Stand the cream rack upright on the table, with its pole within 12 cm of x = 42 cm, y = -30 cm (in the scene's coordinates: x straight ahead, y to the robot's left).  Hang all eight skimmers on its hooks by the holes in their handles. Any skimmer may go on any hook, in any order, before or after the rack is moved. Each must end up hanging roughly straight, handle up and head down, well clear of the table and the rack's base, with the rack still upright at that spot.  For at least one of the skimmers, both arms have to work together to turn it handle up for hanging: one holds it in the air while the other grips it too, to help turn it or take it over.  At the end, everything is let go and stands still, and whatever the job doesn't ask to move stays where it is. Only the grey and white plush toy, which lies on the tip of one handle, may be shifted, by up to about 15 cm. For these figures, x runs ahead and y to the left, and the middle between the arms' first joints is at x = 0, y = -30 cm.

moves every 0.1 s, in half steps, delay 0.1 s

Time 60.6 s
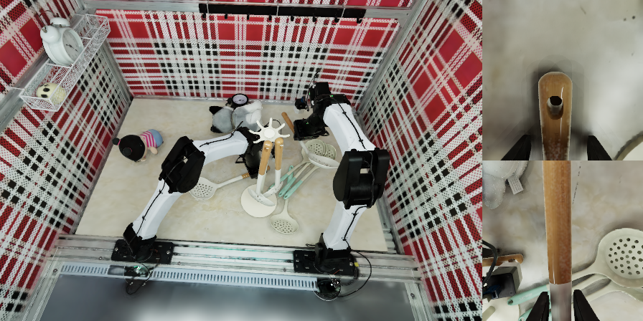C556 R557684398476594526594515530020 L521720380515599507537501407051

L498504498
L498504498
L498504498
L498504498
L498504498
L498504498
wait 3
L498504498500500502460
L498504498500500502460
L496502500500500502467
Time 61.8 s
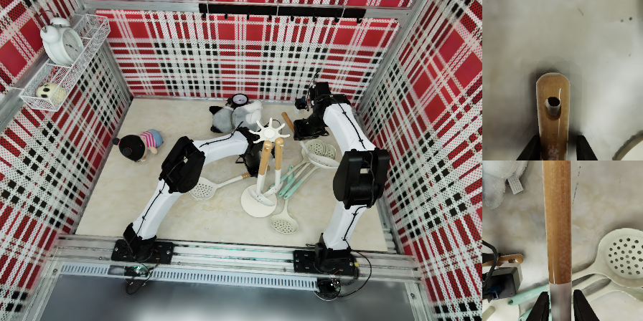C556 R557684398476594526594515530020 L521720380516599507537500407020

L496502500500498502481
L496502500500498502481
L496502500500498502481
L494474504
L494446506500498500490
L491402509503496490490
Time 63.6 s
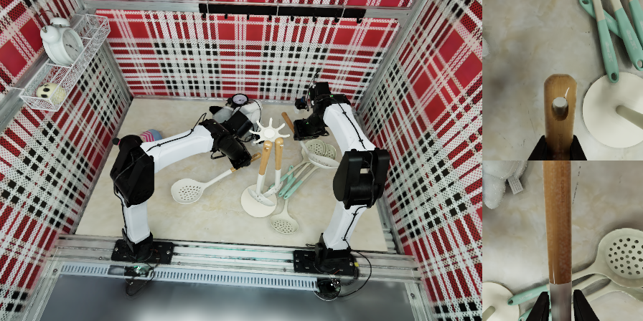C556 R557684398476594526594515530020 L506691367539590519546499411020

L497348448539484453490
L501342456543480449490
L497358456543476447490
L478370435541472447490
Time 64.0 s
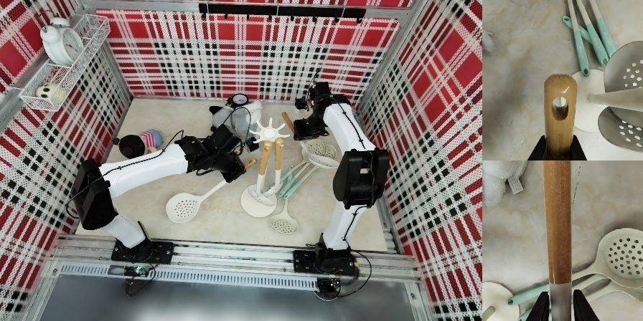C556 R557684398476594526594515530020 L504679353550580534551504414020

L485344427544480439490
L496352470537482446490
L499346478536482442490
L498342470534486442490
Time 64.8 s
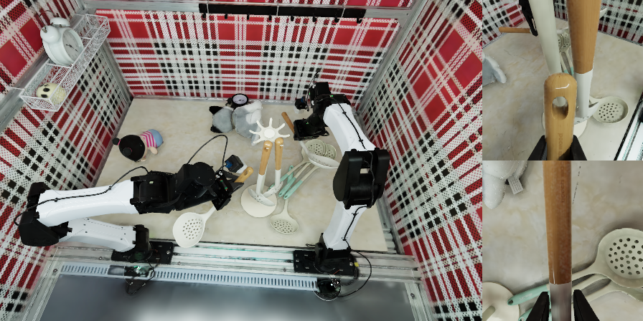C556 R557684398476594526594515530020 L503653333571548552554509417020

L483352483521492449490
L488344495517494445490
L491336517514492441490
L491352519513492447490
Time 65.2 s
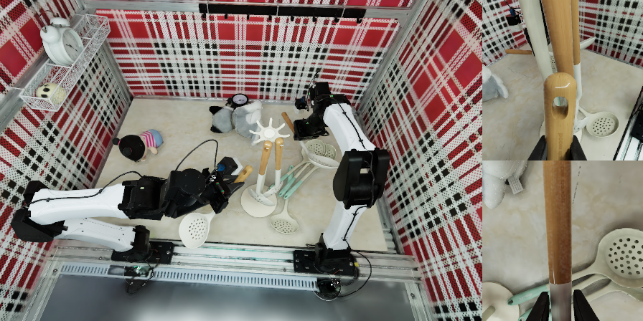C556 R557684398476594526594515530020 L505645330577537553555506417020

L491366521511494453490
L491386523512494461490
L492398525510496465490
L495402522510498467490
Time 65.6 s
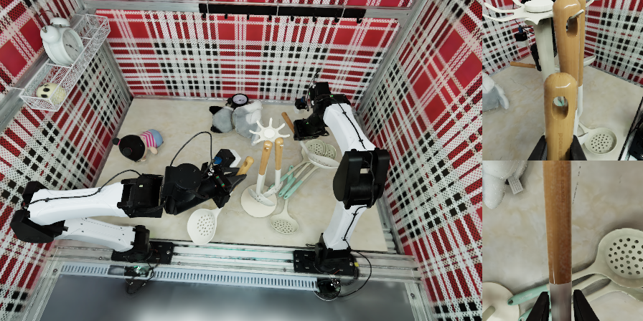C556 R557684398476594526594515530020 L506641332577532555557504418020

L495400520510500467490
L495400512510502467490
L490398507510502467490
L488398503512502467490
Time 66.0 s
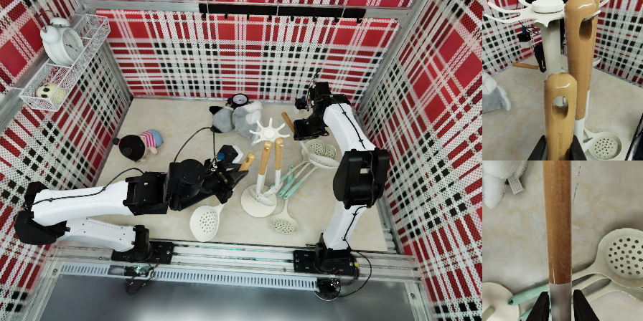C556 R557684398476594526594515530020 L507642334577532556558504418020

L486398503512502467490
L486400503510500467490
L486402503510500469490
L484408501508500471490
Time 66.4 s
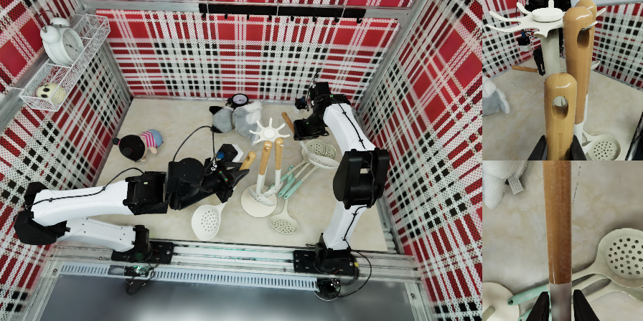C556 R557684398476594526594515530020 L507638335578528556557503418020

L486428501507500478490
L492460500505500486490
L500494500
L506514502
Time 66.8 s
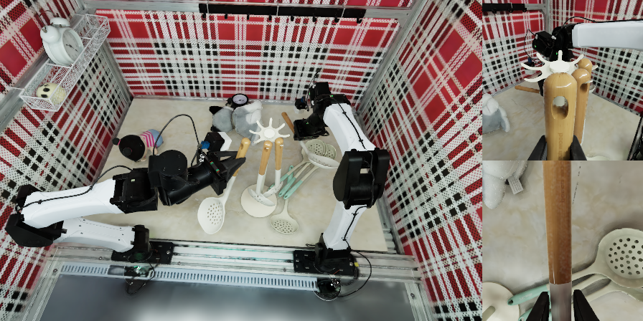C556 R557684398476594526594515530020 L505627335581516557558499418020

L504518502
L504520502498500506490
L504520500498500506490
L504518500
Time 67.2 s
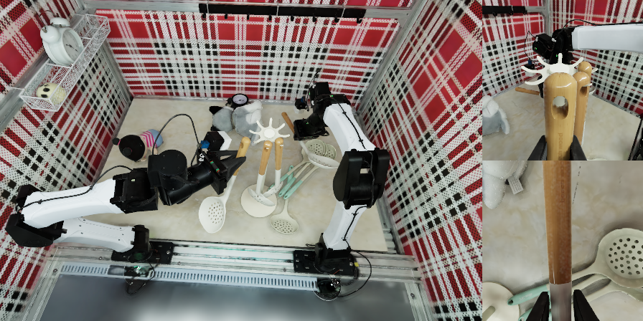C556 R557684398476594526594515530020 L505627335581516557558499418020

L502516500
L502514500
L500510500
L500506498
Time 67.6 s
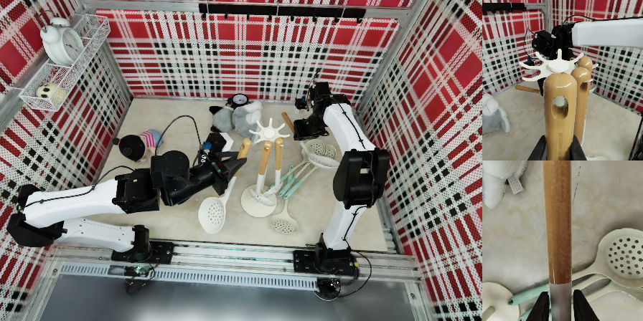C556 R557684398476594526594515530020 L505629335580517557558500418020

hold
hold
hold
hold
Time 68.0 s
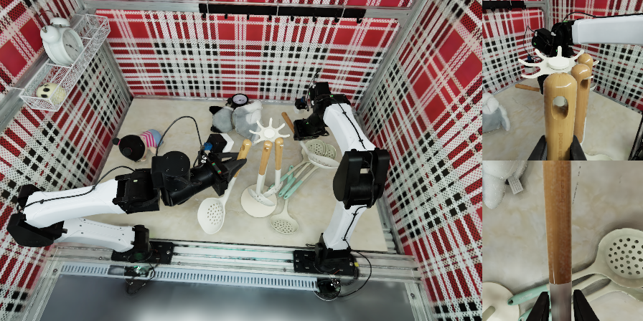C556 R557684398476594526594515530020 L505629335580518557558500418020

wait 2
L500498506
L501500512500496500490
L505500512
L507498512
L511496513500496500490
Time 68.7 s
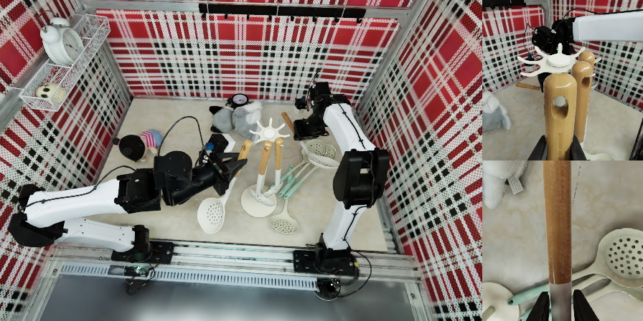C556 R557684398476594526594515530020 L506631336580520557558501419020

L511490515500496500490
L509486513
L509478513
L509478513500496496490
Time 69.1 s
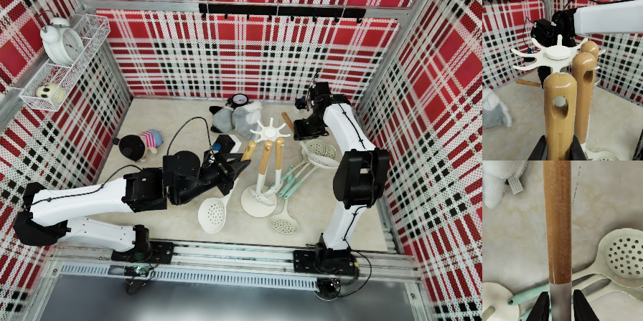C556 R557684398476594526594515530020 L508633337579522558559502419020

L507478514
L509480513
L509484515500496498490
L507484514
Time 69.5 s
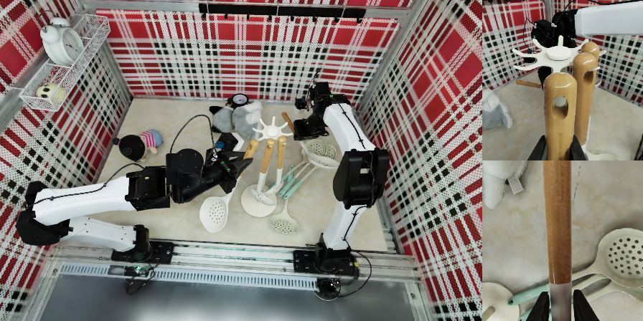C556 R557684398476594526594515530020 L510632338578523558560502420020

L505484510
L500486506
L500488506
L500486506
L500486506
L498488506
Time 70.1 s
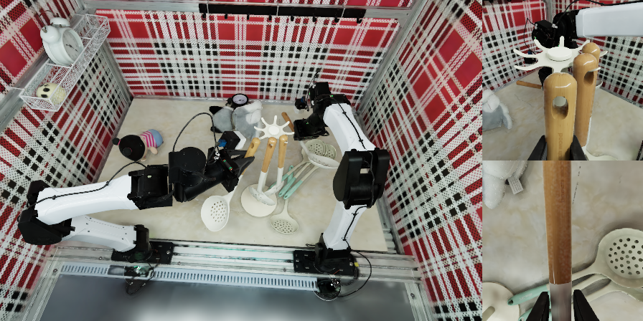C556 R557684398476594526594515530020 L510632339578523559560502420020

L498488504
L498490502
L498492500
L500494500
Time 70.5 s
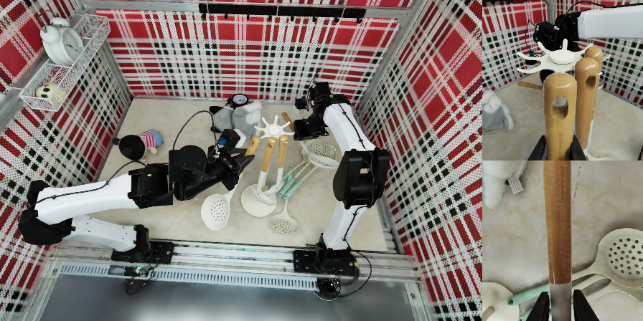C556 R557684398476594526594515530020 L510631340577523559560502420020

hold
hold
hold
hold
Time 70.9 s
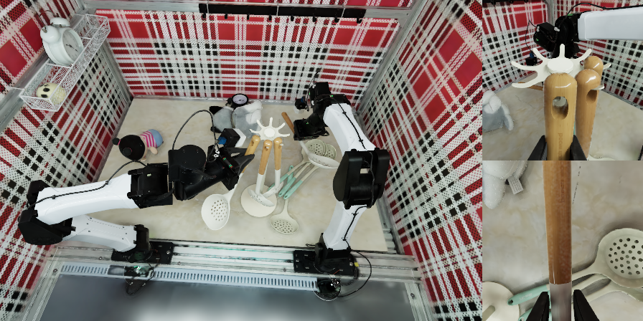C556 R557684398476594526594515530020 L510631340577522559560502420020

hold
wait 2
L502496502
L506496506
L508498507500498500490
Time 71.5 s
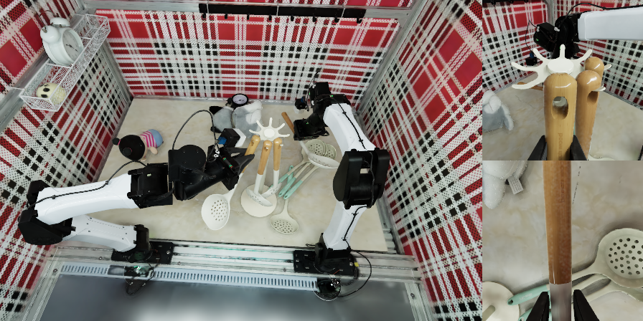C556 R557684398476594526594515530020 L510631340577522560561502421020

L510502507
L514504505503502490490
L518502505508506475490
L520504499512492473490
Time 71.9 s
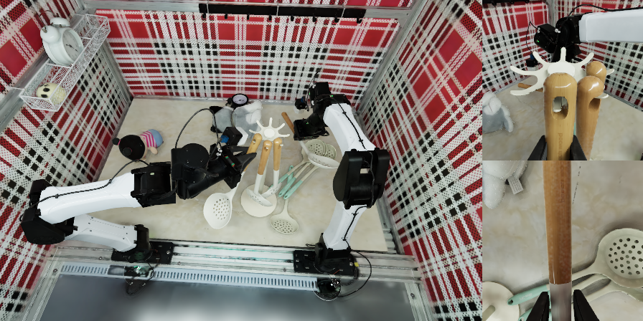C556 R557684398476594526594515530019 L512632342578518560561500421020

L521504491516478475490
L519490489521462477490
L516490493521454479490
L506498506521446483490
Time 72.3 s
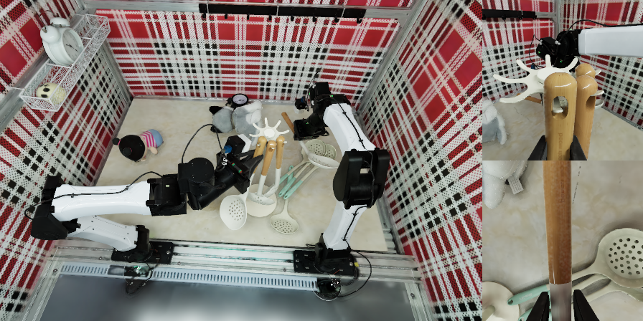C556 R557684398476594526594515530019 L518631339572506569569498428020

L499498512521442485490
L495500512523440487490
L493500508523442491490
L488498507522446493490
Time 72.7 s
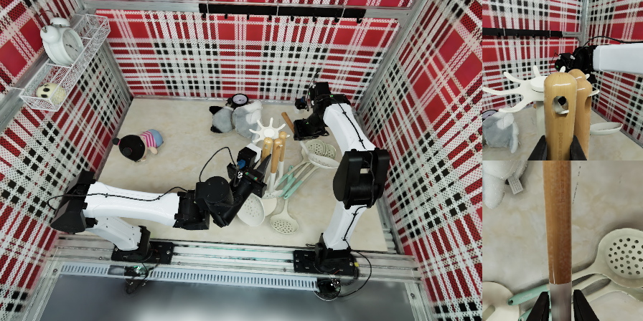C556 R557684398476594526594515530019 L522632340552492585586499448020

L486494505520452493490
L482488503514466495514
L480482499508480496512
L480482495504490498511
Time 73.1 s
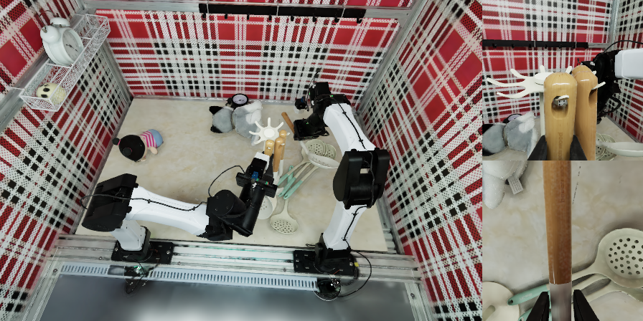C556 R557684398476594526594515530019 L521632342534484593594499466031

L492490495
L500502492502498508500
L505508492501500512500
L503512478501504512500
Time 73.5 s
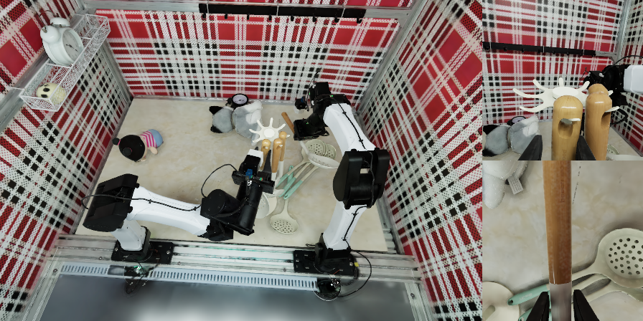C556 R557684398476594526594515530019 L520630341531482593595496468031

L498514466501508510500
L483516447503514510500
L468520438502520508500
L461530460503528510500
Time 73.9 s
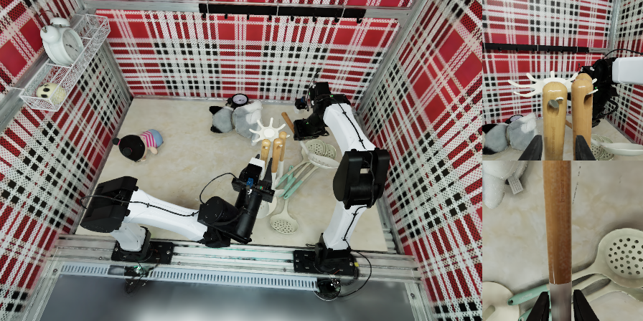C556 R557684398476594526594515530019 L518633332540483590592501460031

L463538490503534510500
L477548521499544512500
L494558536495550512500
L506562532491556515514
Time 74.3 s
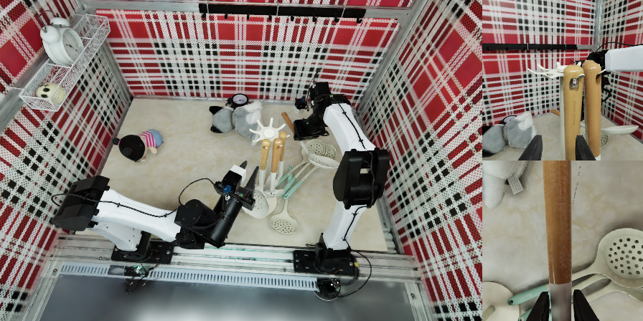C556 R557684398476594526594515530019 L509635337553483583585503447034

L513570519487562517514
L512580505481564521508
L506586496479564523500
L509576485481550521500
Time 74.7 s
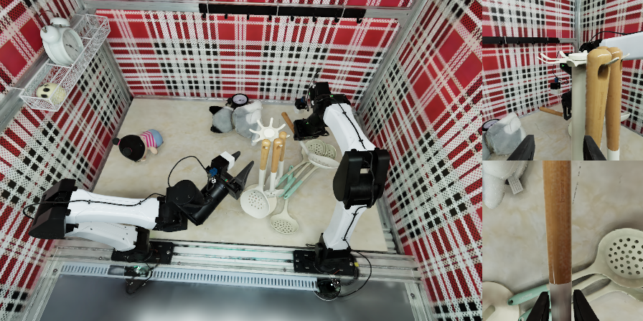C556 R557684398476594526594515530019 L507640342571491570570505429044

L507576480479544521500
L505574478479538519500
L495572484481532517500
L491564487481528515500
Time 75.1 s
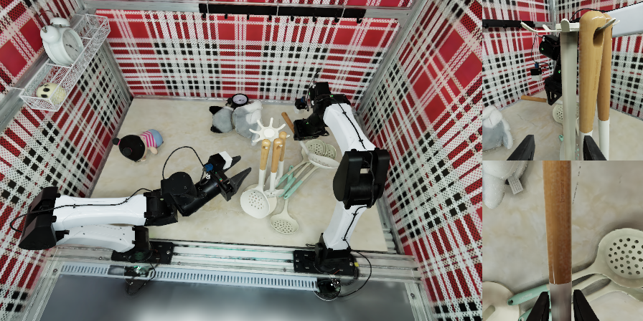C556 R557684398476594526594515530019 L506646341581500558558505419044

L495550486485522511500
L495544486487518509500
L493544486487516509500
L489544491487514509500
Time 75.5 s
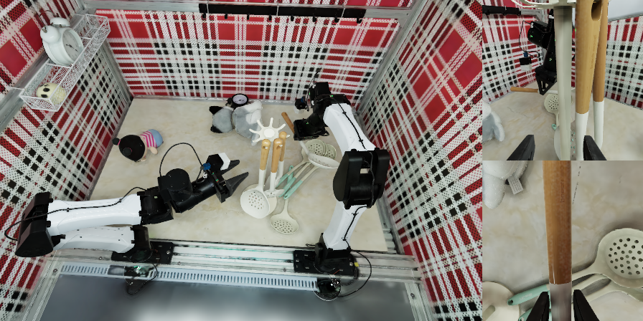C556 R557684398476594526594515530019 L505649339585505552552505415044

L488542493484512507500
L488540493486512507500
L492536493486510505500
L494532492488506505500
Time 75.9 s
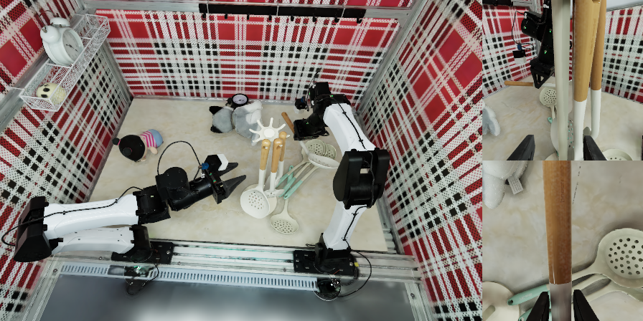C556 R557684398476594526594515530019 L504652339587509548548503412044

L496526494490504503500
L496524496492502502500
L496522496492502500500
L496522496492502500500
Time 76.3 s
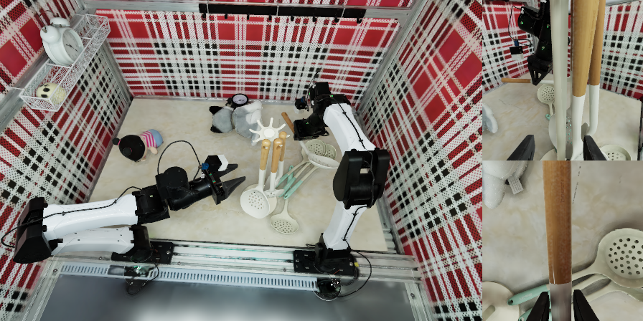C556 R557684398476594526594515530019 L504653338588511547547502412044

L496518498494502500500
L498506500
hold
hold
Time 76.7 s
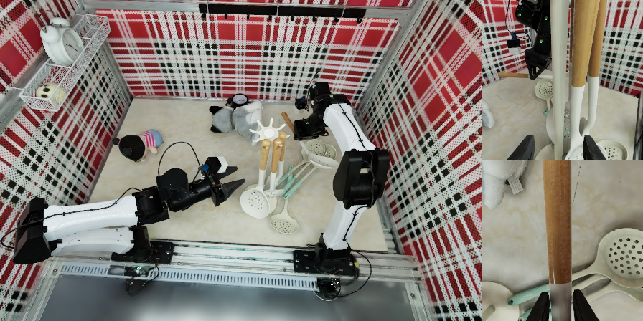C556 R557684398476594526594515530019 L503655338588512546546500411044

hold
L503504512500514500490
L505510522500528500490
L514516527502540500493
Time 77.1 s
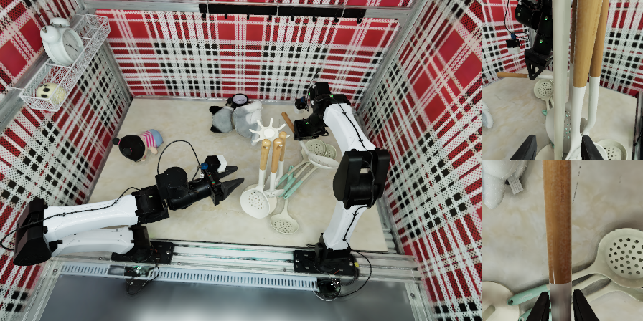C556 R557684398476594526594515530019 L502655342589512544545499410035

L525518514502552500500
L536512504506560498500
L540500499508562494500
L562480492511552491500
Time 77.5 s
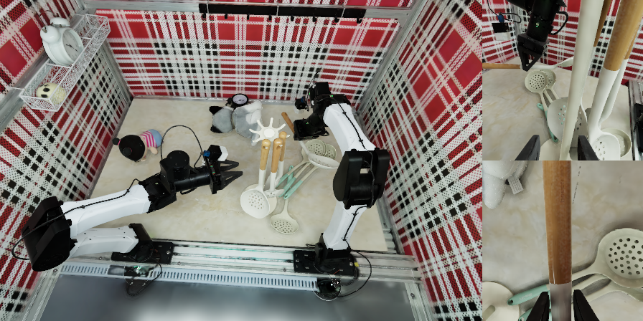C556 R557684398476594526594515530019 L505665349596518522524492403035

L573464485515540487500
L573458485517528487500
L553464487517518487500
L544470495515510491500
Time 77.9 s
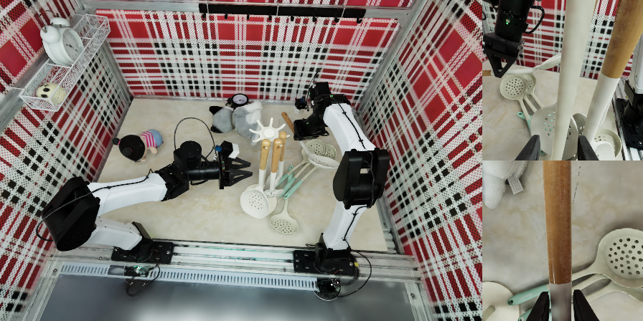C556 R557684398476594526594515530019 L513664348598515510511493401035

L540474499513506491500
L544474501512504493500
L540476503512502493500
L532478504512500493500
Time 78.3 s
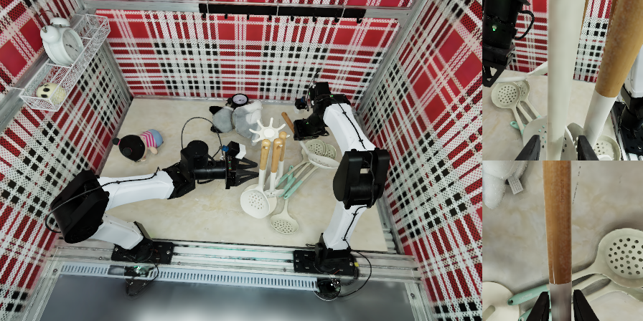C556 R557684398476594526594515530019 L517663348599514507508494400035

L528478506512498493500
L529480508510498495500
L531480508510498495500
L533480508510498495500
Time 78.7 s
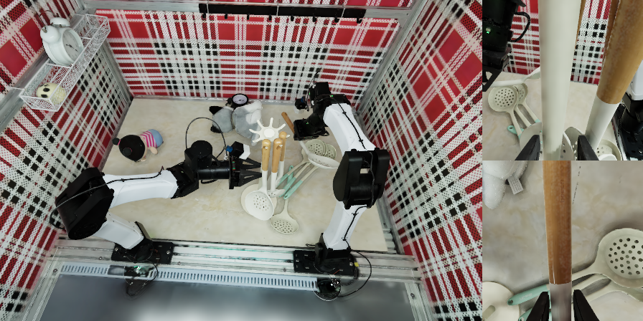C556 R557684398476594526594515530019 L520663348599514507508495400035

L528482506510498495500
L522484507510498495500
L516482507510498495500
L514482507510498495500
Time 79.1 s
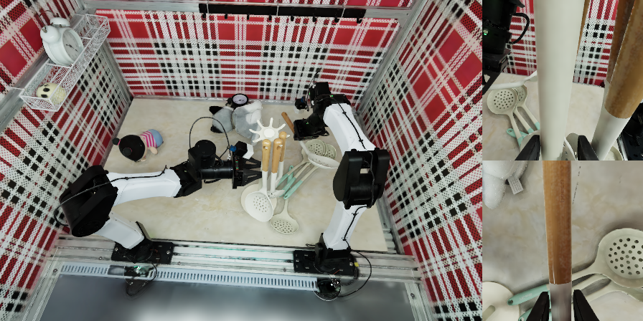C556 R557684398476594526594515530019 L521663348599514507508495400035

L514482505508498496500
L514482505508498496500
L512484505508500496500
L506490504506500498500
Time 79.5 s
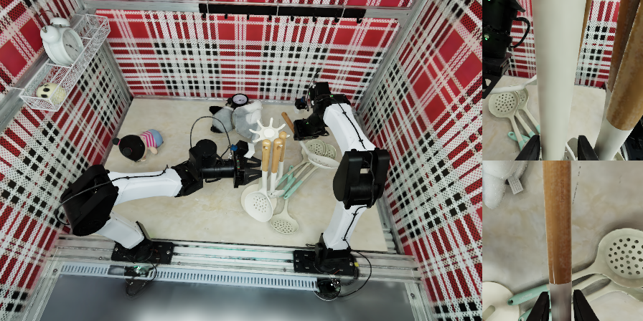C556 R557684398476594526594515530019 L523661348599512508508497400035

L504496502
hold
hold
hold
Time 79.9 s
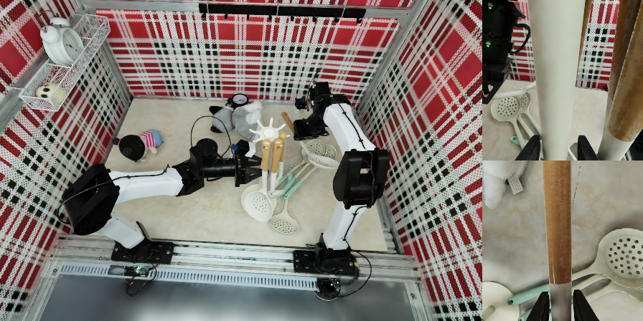C556 R557684398476594526594515530019 L523661349599512508508499400035

L500502500500500500465
L500502498500500500465
L500502498498500500482
L500502496498502500482
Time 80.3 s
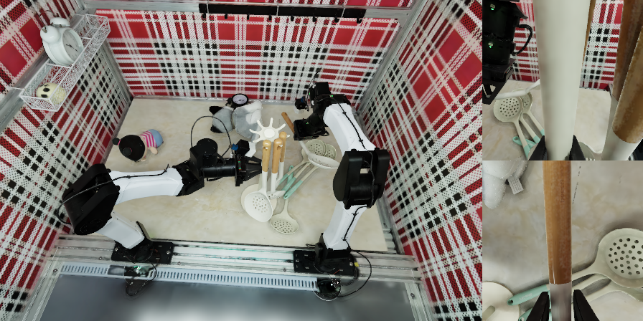C556 R557684398476594526594515530019 L523661349599511509509500400018

L500502496498502500482
L492496506498498500490
L487492515
L474490528498492500490
L464488536498490500490
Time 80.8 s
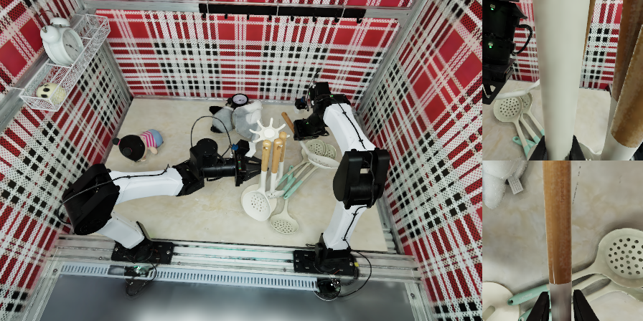C556 R557684398476594526594515530019 L523661350599511509509500400018

L453488551498486500490
L444488562498482500490
L440490564498480500490
L438490560500480500490
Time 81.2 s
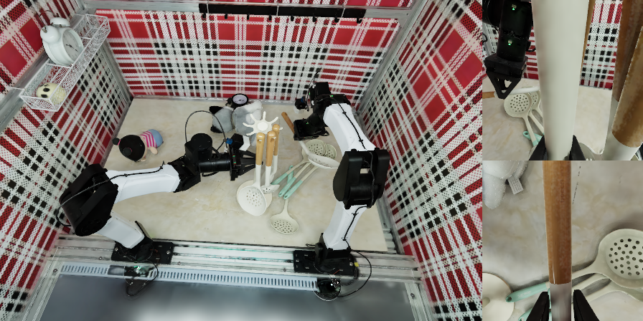C556 R557684398476594526594515530019 L516660358598512515515499401018

L437490556500480500490
L437492554500480498490
L437492554502480498490
L437492554502480498490
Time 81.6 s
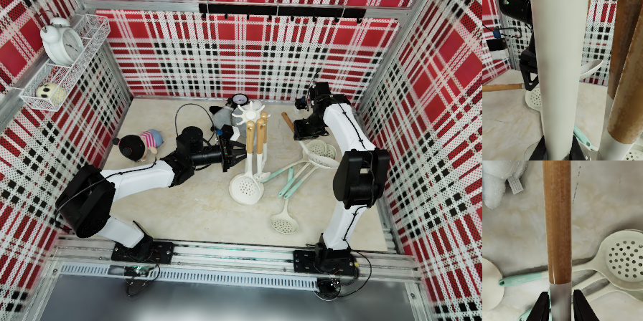C556 R557684398476594526594515530019 L509660367597512523523498403018

L437492556502480498490
L437492556502480498490
L437492556502480500490
L441492552502482500490
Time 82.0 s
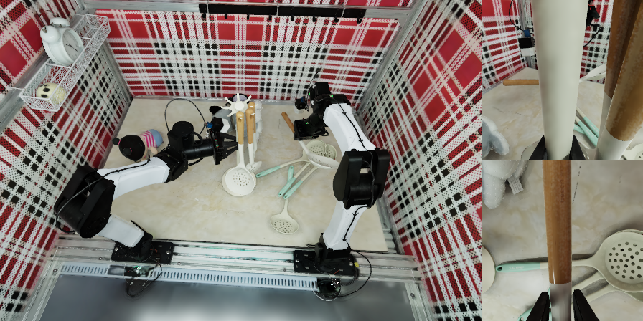C556 R557684398476594526594515530019 L501660375594512531531498405018

L454492539502486500490
L460492535502486500490
L464492532502488500490
L464492532502488500490
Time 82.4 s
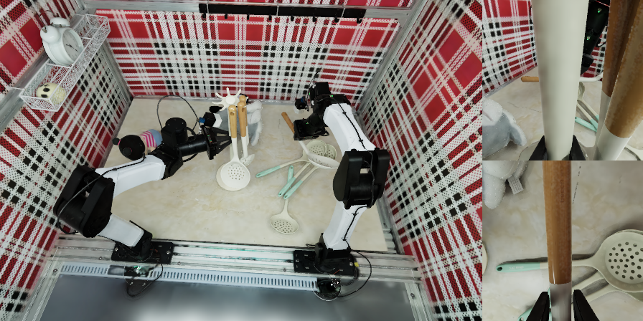C556 R557684398476594526594515530019 L498660379593512534535498406018

L468492530502488500490
L474494528502490500490
L476496526502490500490
L476498528502490500490
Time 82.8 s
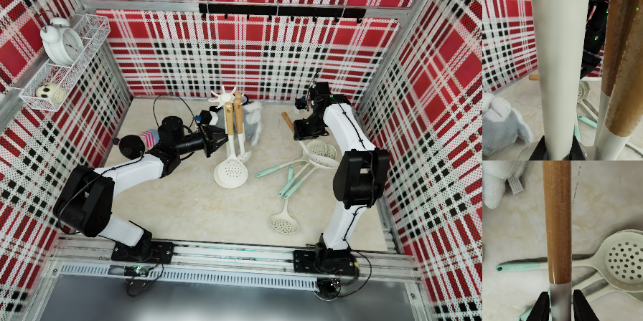C556 R557684398476594526594515530019 L495660381592512536537498407018

L476498528502490500490
L478502527502490500490
L478508525502490500490
L479506523502490500490
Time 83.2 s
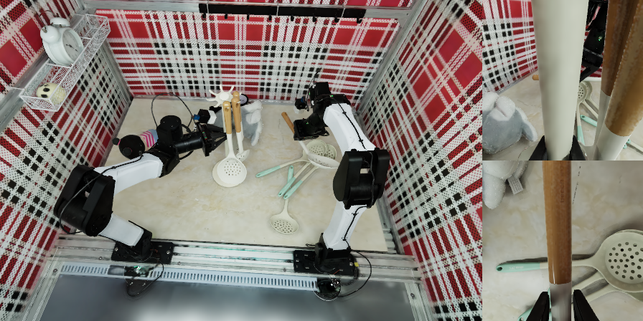C556 R557684398476594526594515530019 L494660382592512537538498407018

L481506521500490500490
L483506517500492500490
L483506517500492500490
L483506517500492500490
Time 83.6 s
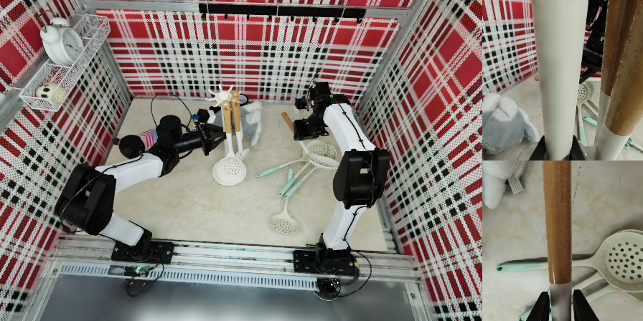C556 R557684398476594526594515530019 L493660383592511538538499408018

L483506515498492500490
L487506513498492500490
L491506509498494500490
L494506504
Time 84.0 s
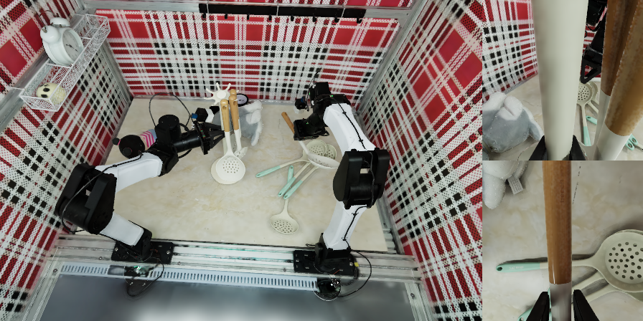C556 R557684398476594526594515530019 L492660385591511540541499409018

L496506502
L498506500
L498506500
L498506500
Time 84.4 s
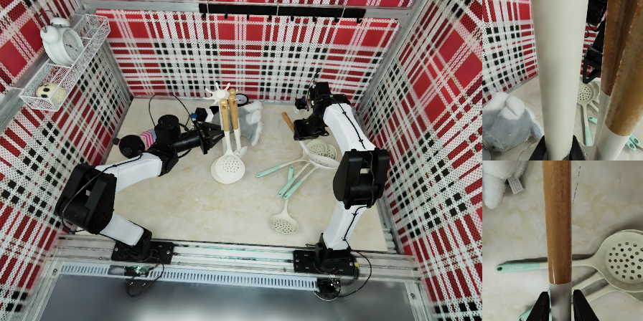C556 R557684398476594526594515530019 L492660385591511541541499409018

L500506498
L500506498
L500506498
L500506498
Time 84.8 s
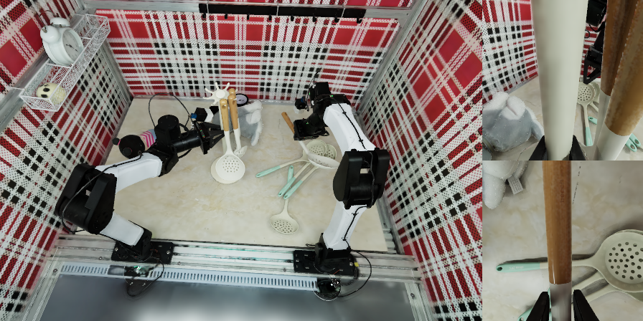C556 R557684398476594526594515530019 L491660385591510541542499409018

L500506498
L500506498
R485488479502494508490 L500506498498500502524
R469474460505490516490 L500506498498500502524
R456460439507484522490 L500504498498500502521
R446442431512480527490 L504494496
